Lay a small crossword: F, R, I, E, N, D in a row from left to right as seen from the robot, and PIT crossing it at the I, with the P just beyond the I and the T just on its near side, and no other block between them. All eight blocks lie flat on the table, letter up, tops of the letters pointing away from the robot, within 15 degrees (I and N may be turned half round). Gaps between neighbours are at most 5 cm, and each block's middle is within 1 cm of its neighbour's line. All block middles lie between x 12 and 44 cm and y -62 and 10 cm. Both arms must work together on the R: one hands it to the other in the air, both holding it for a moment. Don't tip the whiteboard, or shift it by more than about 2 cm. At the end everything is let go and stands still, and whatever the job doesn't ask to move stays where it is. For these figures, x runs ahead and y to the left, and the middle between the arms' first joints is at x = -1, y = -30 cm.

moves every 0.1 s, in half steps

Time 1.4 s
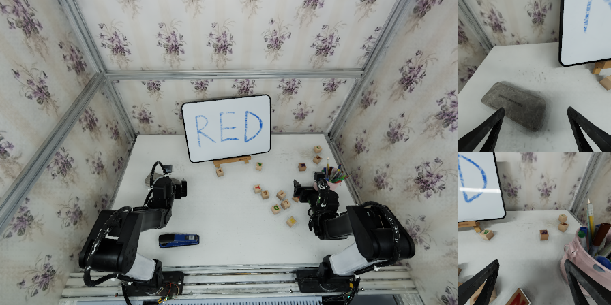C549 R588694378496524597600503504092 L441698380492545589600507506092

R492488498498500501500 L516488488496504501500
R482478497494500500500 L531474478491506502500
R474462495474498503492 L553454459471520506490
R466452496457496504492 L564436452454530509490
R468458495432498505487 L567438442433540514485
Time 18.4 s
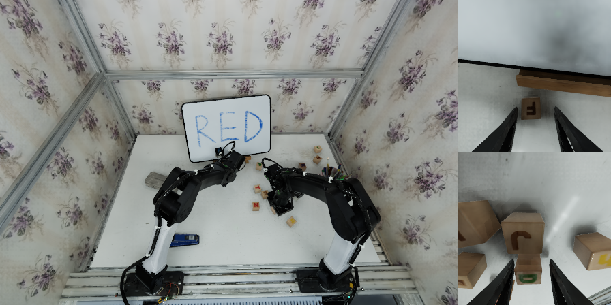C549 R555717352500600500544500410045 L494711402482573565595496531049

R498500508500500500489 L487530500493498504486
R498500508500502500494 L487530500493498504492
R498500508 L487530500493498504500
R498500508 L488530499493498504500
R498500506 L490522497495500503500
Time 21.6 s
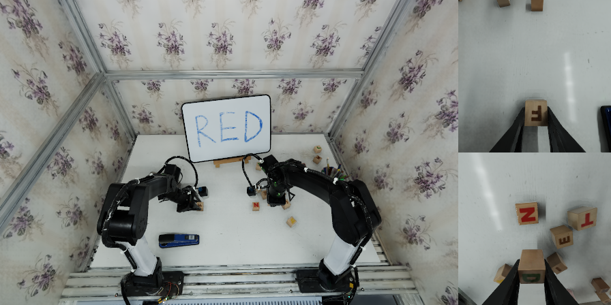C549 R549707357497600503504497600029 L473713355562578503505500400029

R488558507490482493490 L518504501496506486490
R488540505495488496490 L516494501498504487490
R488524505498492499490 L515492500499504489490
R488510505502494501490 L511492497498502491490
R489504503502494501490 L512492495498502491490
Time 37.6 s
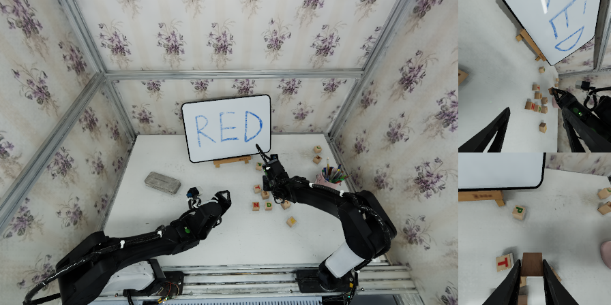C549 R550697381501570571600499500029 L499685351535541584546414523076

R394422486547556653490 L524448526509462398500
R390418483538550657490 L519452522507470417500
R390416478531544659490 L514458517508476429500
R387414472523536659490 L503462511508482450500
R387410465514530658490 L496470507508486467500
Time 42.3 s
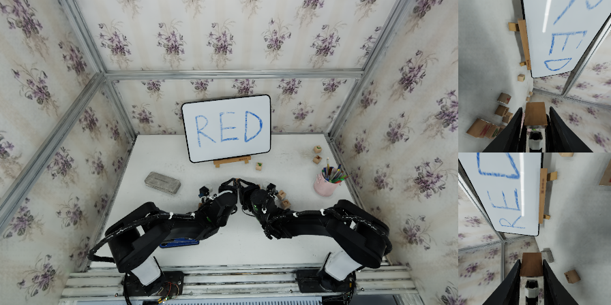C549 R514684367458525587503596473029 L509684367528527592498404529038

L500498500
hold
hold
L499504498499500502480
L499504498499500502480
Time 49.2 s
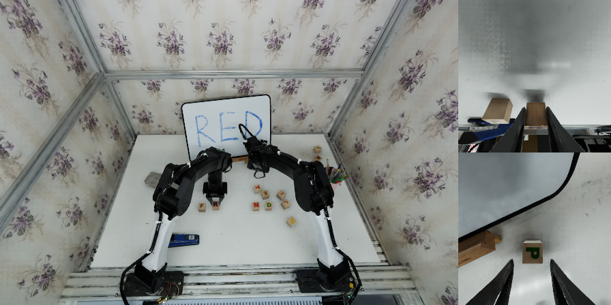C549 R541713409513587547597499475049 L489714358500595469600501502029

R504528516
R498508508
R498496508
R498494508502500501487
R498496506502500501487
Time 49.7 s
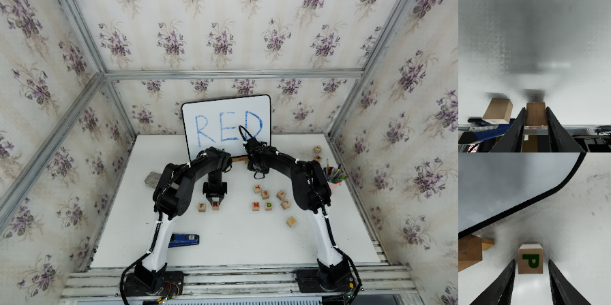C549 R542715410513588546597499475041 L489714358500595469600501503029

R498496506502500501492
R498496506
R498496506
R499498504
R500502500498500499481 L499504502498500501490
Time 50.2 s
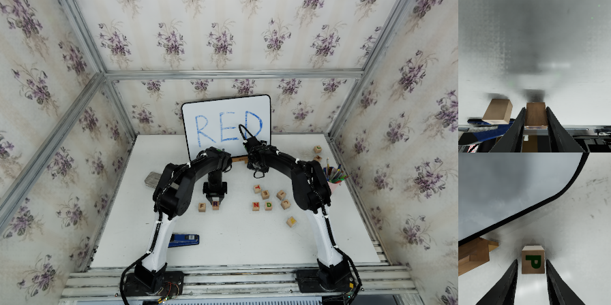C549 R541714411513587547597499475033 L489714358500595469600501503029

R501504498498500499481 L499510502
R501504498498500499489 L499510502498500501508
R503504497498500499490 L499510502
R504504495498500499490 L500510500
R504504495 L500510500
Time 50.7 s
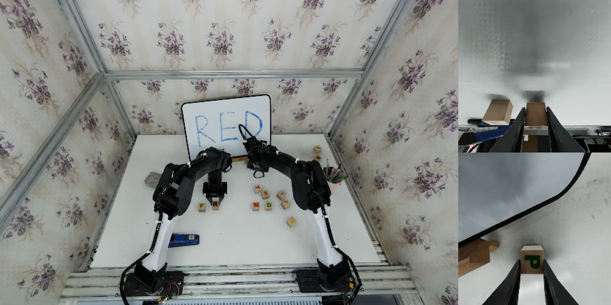C549 R541714411513587547597500475029 L489715358500595468600501503029

R504504495 L499508502
R501462496506500502490 L501504502499500502518
R501422498513500506490 L501500502500500500518
R501390498518500509490 L501452502512500495510
R500358500525500514490 L500406500522500488500
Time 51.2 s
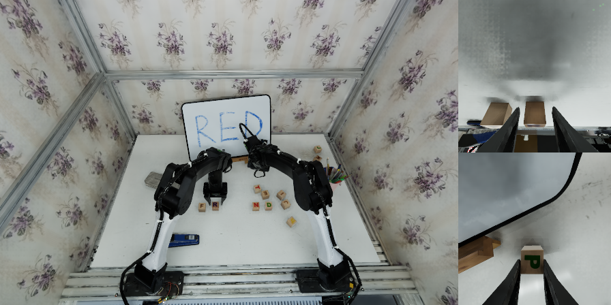C549 R541712410513587548597500475029 L489716358500595468600501503046

R475374478522476511490 L489368495526502489500
R454412451515452506490 L478342491528506491500
R431454430506422500490 L427378471526510497500
R410470424503398497490 L382420453525516501500
R396464426507382496490 L344456440530520505505
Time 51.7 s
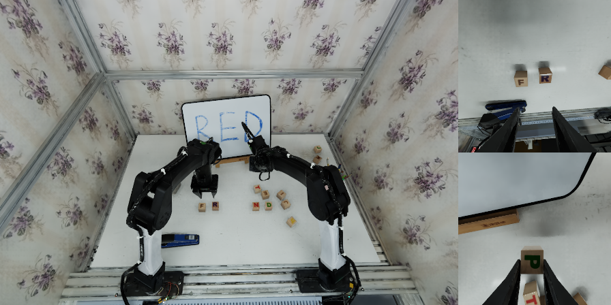C549 R536702400495587550600502507029 L478693353505598483600494499047

R395452430513372500490 L341468452538524505505
R399446431516366501490 L350472463547530503506
R402448430518362503490 L356474471549534502500
R400452421518362503490 L362478473545534503500
R400456413518360503490 L368480474540532505500
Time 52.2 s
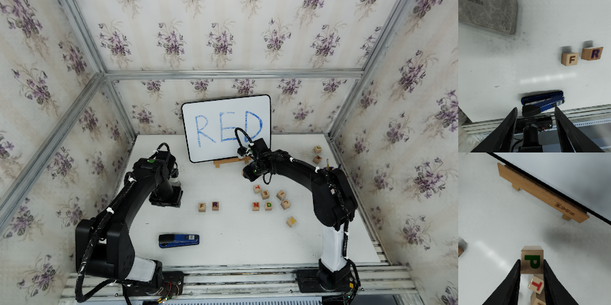C549 R523700388464587534568501573029 L446688342505600505599495490053

R400460400516364503490 L401486482529530506500
R397460395517366505490 L428490490521526506500
R412490410515388506490 L465496498515522504500
R429532421509410505490 L487500502512518503500
R457562446498442501490 L501498504510512501500
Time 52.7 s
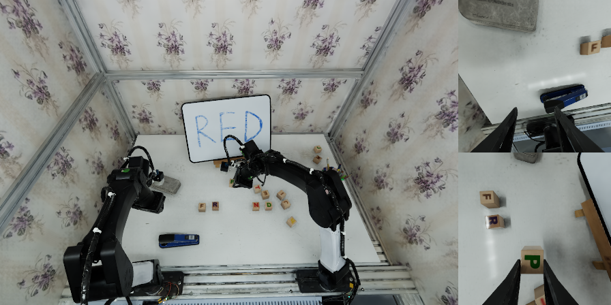C549 R508700375449585510509495599029 L434687339503599512598499480053

R472572467492464500490 L502496507510508501500
R480562475490478499490 L502496507508504500500
R483546480490486499490 L502496507508502500500
R482526484493488502490 L503498505508502500500
R482514484494490505490 L503498503
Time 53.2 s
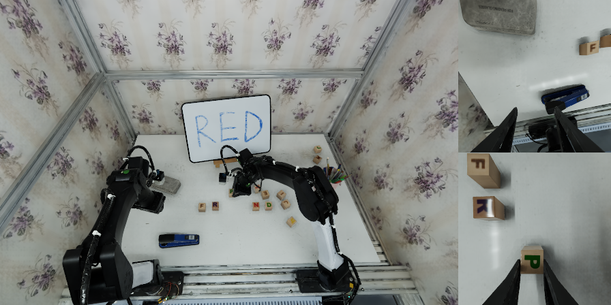C549 R508714372454589499501501600029 L434687340503599515597500477053

R481500486498492508490
R479492488498492508490
R481490488498492508490
R481492486498492508490
R481490486498492508490
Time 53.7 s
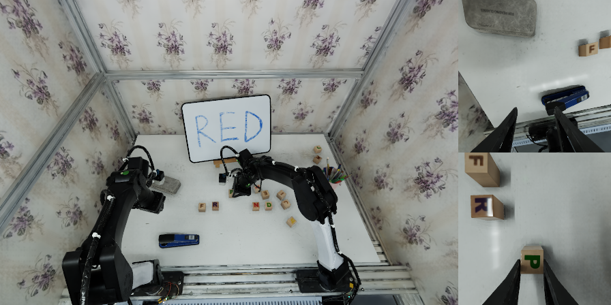C549 R508714372453588499500502600029 L434686340503599516597501477053

R481490486498492508490
R482492489498492506490
R486494492501494504490
R491494495
R496496499
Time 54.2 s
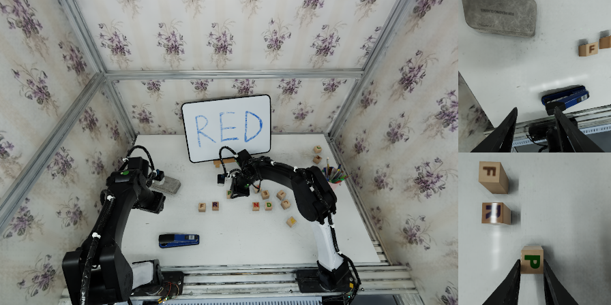C549 R506713371451587496497503600029 L434686340503599516597501477053

hold
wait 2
R501502502500502500507
R501504502
R501504502500502500517
R503504503498502499517
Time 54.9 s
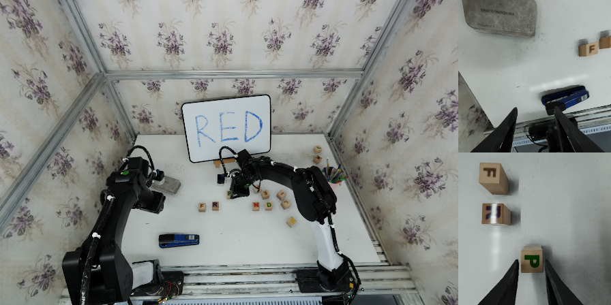C549 R506713371451587496497502600039 L434686340503599516597501477053

R504504501498502499511
R504504501
R504504501
R504504501
R502470501505500504500
R500436500512500508500
R523418507511524499500
R546402513507548490500
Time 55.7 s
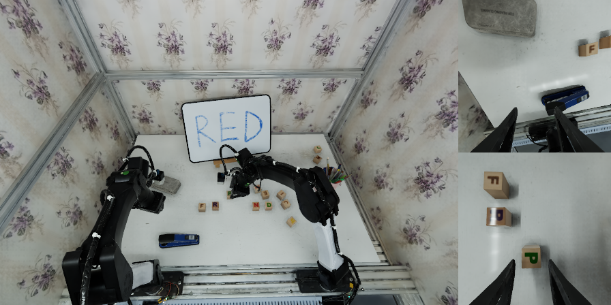C549 R506708371450586500501500600045 L434686340503599516597501477053

R575426522497584476500
R597464526488612463500
R609496525474632459506
R617504528469642458506
R616496532467640463505
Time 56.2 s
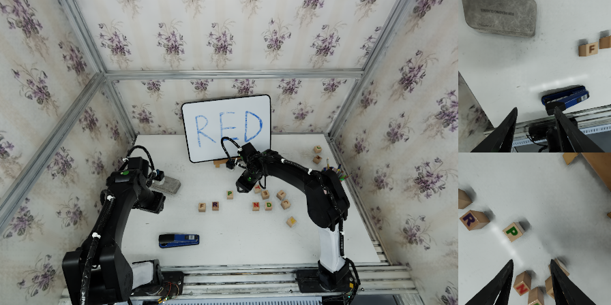C549 R518702374470594514554505584050 L434686340503599516597501477053

R617500534465636469500
R611512520468610474500
R600516506473584478500
R568510495482552482500
R539502495491528487500
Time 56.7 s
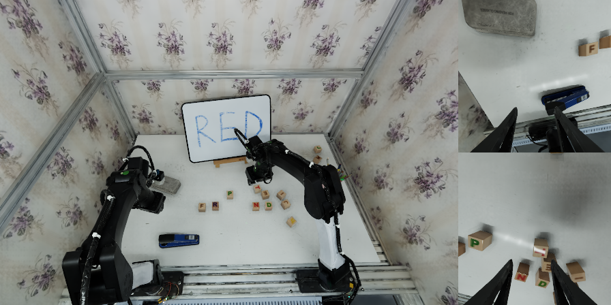C549 R533703380489599509594508534052 L434686340503599516597501477053

R524498497497516489500
R519498499501508490500
R518498501501506490500
R518498503503504490500
R516498503502504492500
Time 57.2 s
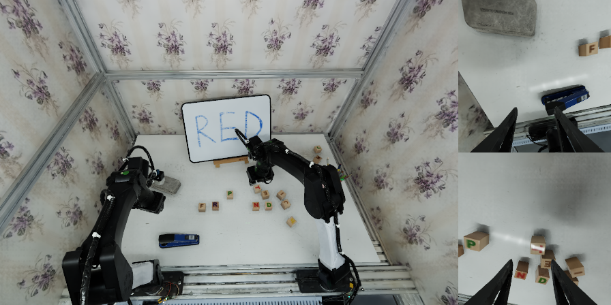C549 R535703380492599508595505530052 L434687340503599516597501477053

R510498503
R506498502
hold
hold
hold
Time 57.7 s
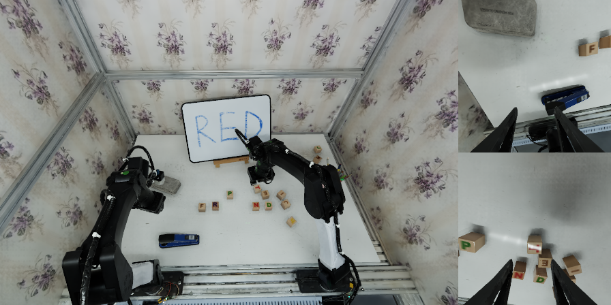C549 R536703380494599508596503529052 L434687340503599516597501477053

hold
R504524499494504498500
R511548499489508495500
R511548499489508495500
R507534498490506497500
R502512499
hold
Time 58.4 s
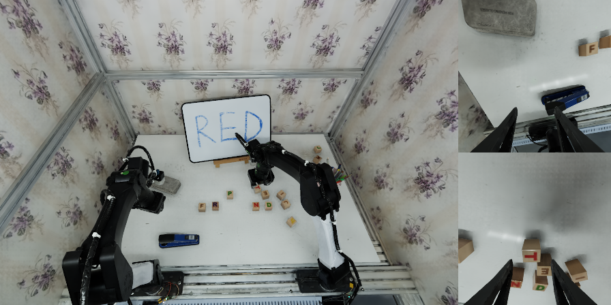C549 R537708379497600504597502526052 L434687340503599516597501477053

hold
R500526500494500498500
R500550500489500495500
R501556498487500494500
R502548494489500495500
R502524494494500498495
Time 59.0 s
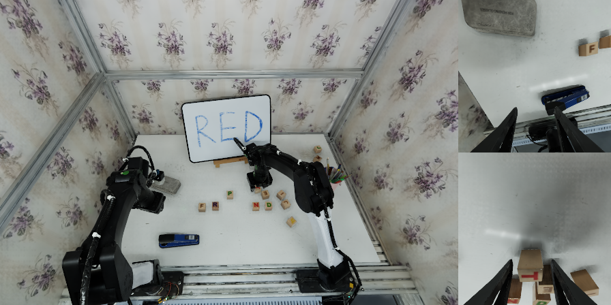C549 R537716379500600498597500526052 L434687340503599516597501477053

R501506496498500499495
R501504498498500499486
R501504498498500499489
R501504498499500502494
R501504496
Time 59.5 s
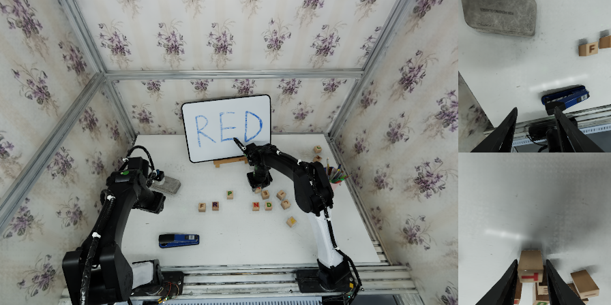C549 R537716379500600498597500526037 L434687340503599516597501477053

R501504496
R501504496
R501504496498500499480
R501504496498500499480
R501502496498500499489
R501502496498500499489
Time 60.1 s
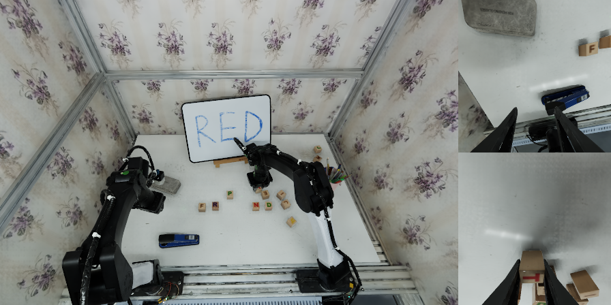C549 R537716379500600498597500525029 L434687340503599516597501477053

R501462498507500504489
R501422498516500509490
R500390500523500513490
R495360509532500518490
R469386485525480515490
R449428452515462506490
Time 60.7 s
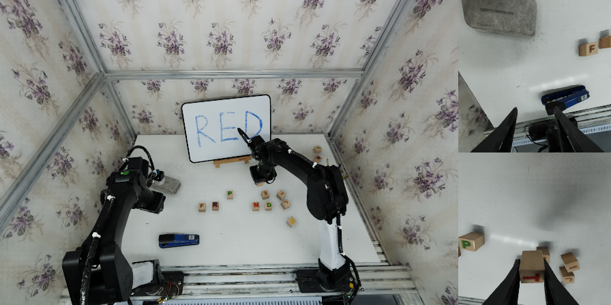C549 R537700379494599510596503528029 L434687340503599516597501477053

R431468424504434499490
R413484406502412494490
R415478407504398495490
R421468413507392498490
R426464416509388498490
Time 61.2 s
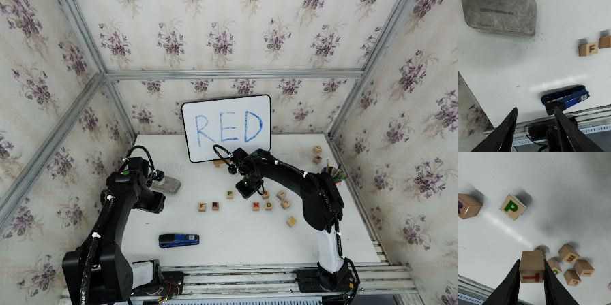C549 R521701362494600505568500573029 L434687340503599516597501477053

R427462414509386498490
R424466409509390498490
R421470406509392498490
R432494424508412502490
R448518443508432502490
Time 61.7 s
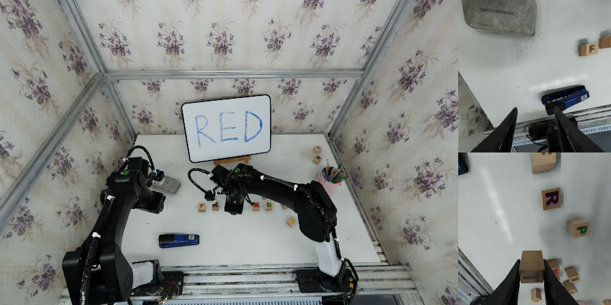C549 R507701345494600503511498599029 L434687340503599516597501477053

R466540473502458501490
R477556493497476495490
R480556503496486493490
R485556500494492492490
R487534500497494497490
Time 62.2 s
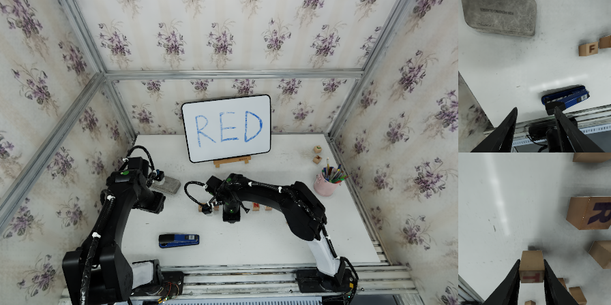C549 R507714342501600498500502600029 L434687340503599516597501477053

R485516502500494500490
R485502502501494502490
R485500500501494502490
R487496502
R487496500
R487496500
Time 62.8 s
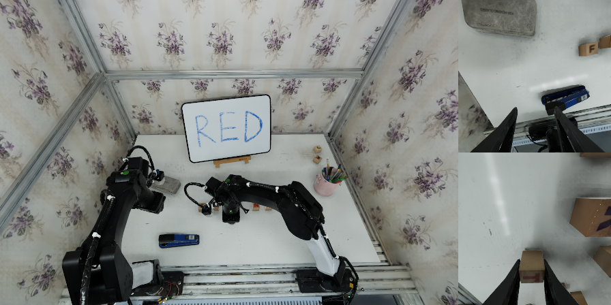C549 R506715342502600498499502600029 L434687340503599516597501477053

R485496500
R489496503
R489496501
R494496498
R496498499
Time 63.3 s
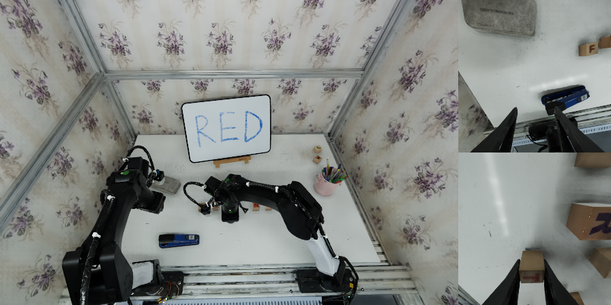C549 R505715343501600498498502600029 L434687340503599516597501477053

hold
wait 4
R499506498499500498507
R499510498
R499508498499500498517
R503504497499500498517
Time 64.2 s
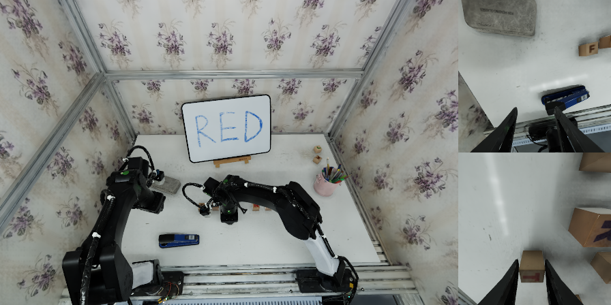C549 R504716342501600498497502600035 L434687340503599516597501477053

R502500499498502499511
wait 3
R502456499506502508500
R502412501511500518500
R519394512510526515500
R537388523507552512500
